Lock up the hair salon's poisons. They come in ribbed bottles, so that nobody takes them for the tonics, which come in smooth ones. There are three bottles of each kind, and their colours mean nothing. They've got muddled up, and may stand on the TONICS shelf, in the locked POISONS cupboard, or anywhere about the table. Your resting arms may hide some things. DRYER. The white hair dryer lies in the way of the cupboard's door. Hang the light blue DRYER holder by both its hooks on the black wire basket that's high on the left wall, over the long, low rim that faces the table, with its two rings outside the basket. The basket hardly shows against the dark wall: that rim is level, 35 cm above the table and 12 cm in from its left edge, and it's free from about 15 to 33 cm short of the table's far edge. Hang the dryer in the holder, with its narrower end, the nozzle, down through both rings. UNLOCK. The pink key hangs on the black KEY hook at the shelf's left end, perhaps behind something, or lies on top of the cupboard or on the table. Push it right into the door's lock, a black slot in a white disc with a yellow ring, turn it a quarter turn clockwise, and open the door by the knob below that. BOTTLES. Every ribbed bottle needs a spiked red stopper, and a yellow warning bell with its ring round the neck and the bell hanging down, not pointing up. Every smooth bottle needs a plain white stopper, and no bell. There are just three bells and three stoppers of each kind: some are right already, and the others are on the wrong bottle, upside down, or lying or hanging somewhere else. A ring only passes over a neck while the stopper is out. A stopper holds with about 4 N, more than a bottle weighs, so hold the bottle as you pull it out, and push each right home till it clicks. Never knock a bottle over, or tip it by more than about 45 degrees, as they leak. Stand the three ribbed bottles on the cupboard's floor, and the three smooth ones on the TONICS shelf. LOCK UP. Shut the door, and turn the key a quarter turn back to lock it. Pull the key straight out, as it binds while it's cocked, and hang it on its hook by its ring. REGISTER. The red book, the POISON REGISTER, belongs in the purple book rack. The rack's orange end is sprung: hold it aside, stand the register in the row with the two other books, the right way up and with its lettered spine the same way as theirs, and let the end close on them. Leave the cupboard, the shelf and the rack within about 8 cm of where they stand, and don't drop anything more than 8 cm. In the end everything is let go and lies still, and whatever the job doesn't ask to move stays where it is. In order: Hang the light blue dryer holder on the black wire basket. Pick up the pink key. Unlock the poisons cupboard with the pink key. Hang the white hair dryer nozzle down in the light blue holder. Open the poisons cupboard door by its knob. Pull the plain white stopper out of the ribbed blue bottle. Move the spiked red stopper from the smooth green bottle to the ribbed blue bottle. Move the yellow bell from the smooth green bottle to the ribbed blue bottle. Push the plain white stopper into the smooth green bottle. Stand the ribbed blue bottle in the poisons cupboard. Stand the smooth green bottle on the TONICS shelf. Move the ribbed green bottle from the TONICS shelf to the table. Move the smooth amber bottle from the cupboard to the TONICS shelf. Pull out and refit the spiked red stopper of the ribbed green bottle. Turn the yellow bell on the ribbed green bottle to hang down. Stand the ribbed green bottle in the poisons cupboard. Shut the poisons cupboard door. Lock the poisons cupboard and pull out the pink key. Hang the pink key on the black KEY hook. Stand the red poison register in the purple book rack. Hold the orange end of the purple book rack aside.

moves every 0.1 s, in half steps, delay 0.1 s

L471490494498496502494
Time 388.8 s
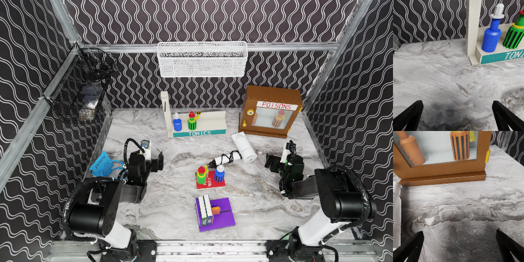C552 R598714378508547588598511486094 L451703377505536593600506492093

L445480486496494504494
L426470482496492504500
L428464476496494504494
L435474471492498505494
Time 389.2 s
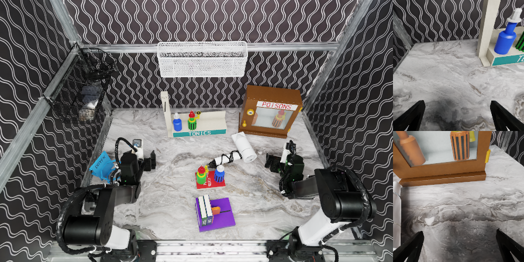C552 R598714378508547588598511486094 L439698376497536593600507500085

L439482469488502503500
L439480467488502503494
L441476469490504501494
L446468472492504501500
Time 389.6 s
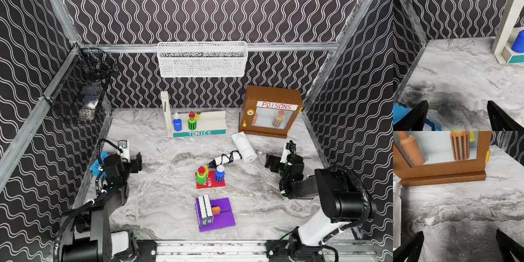C552 R598714378508547588598511486094 L426695370492540591600507505077

L445464470494506498494
L445464468492506499494
L447466466494506496500
L451468466492508497492
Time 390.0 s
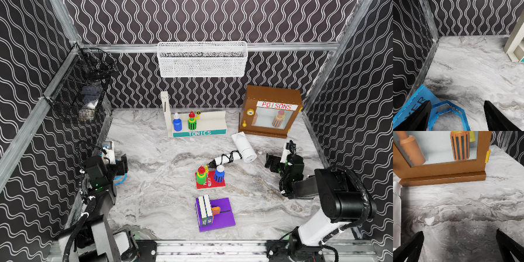C552 R598714378508547588598511486094 L413691364489544589599506510071

L453472464492508495492
L455472465492508495500
L476476476494510496500
L484482479494510496489
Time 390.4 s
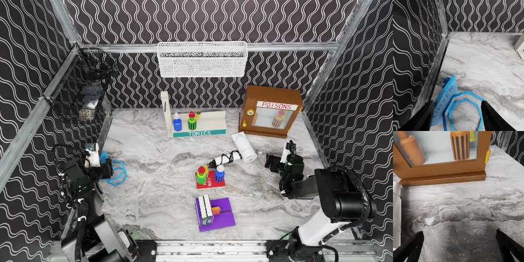C552 R598714378508547588598511486094 L403688358487548587599504513064

L489490483494510496489
L483492483494506496494
L481492485496504496500
L487492489496506496500
